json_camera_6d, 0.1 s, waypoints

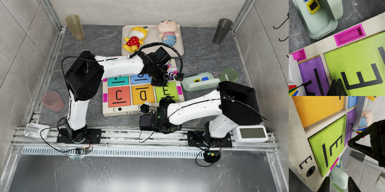R 111 20 820, 16 -54 83, -5 -84 -54, 27. L 111 -72 886, 49 27 83, -22 96 -19, 0. Camera 840, 1 -45 -89
{"right": {"position": [0.111, 0.020, 0.820], "rotation": [-0.985, -0.044, 0.167, -0.054, -0.840, -0.539], "gripper": 0.027}, "left": {"position": [0.111, -0.072, 0.886], "rotation": [0.844, 0.091, -0.528, -0.221, 0.957, -0.187], "gripper": 0.000}}

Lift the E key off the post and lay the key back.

{"right": {"position": [0.112, 0.020, 0.819], "rotation": [-0.983, -0.043, 0.176, -0.059, -0.842, -0.536], "gripper": 0.027}, "left": {"position": [0.107, -0.066, 0.892], "rotation": [0.847, 0.084, -0.524, -0.223, 0.952, -0.209], "gripper": 0.000}}
